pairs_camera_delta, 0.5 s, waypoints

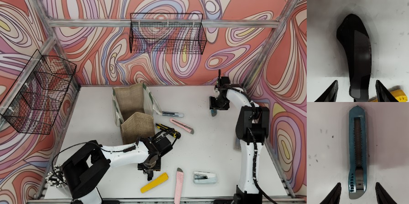R 376 38 1069, 2 40 92, 100 5 -4, 55. L -19 309 855, -2 51 86, 100 5 -1, 58. Camera 888, 0 -63 -77

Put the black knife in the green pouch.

R: position x=+0 y=-26 z=-45 rotation rx=+0.8 ry=+0.0 rz=+0.0 grip=+1 | L: position x=+4 y=+4 z=+13 rotation rx=+0.7 ry=+0.7 rz=+0.0 grip=-1
